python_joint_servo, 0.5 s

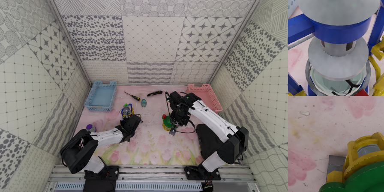R joints 34 93 89 -85 1 -116, 240 -151 182, 1 -1 -100, 52 86 0, 22. L joints -42 84 35 5 -46 -33, 327 173 99, 84 20 -51, 22 -98 -2, 4. Camera -112 59 886, 63 0 -77, 1 -100 1
right.servo_j([0.589, 1.622, 1.551, -1.484, 0.024, -2.018])
right.gripper.move(0.022)
left.servo_j([-0.736, 1.468, 0.607, 0.086, -0.807, -0.572])
left.gripper.move(0.004)

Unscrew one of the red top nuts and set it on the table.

right.servo_j([0.587, 1.642, 1.641, -1.562, 0.014, -2.077])
right.gripper.move(0.016)
left.gripper.move(0.000)
